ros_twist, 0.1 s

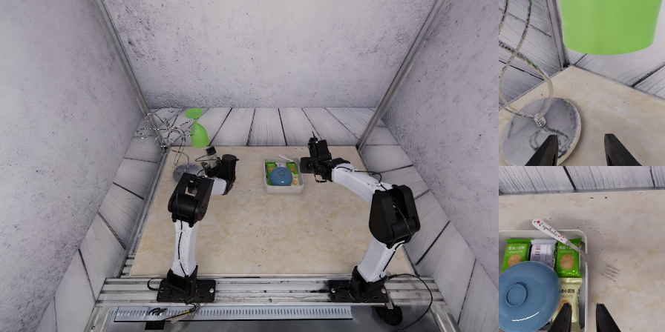R 482 -179 160, 69 3 -72, 0 -100 -4, 20. L 526 288 123, 72 65 -22, 66 -75 -7, 37. Camera -145 83 882, 65 0 -76, 0 -100 0

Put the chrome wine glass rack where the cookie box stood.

right_twist: {linear: {x: 0.000, y: 0.000, z: 0.000}, angular: {x: 0.00, y: 0.00, z: 0.00}}
right_gripper: {position: 0.020}
left_twist: {linear: {x: -0.002, y: 0.056, z: -0.013}, angular: {x: 0.07, y: -0.11, z: 0.14}}
left_gripper: {position: 0.038}
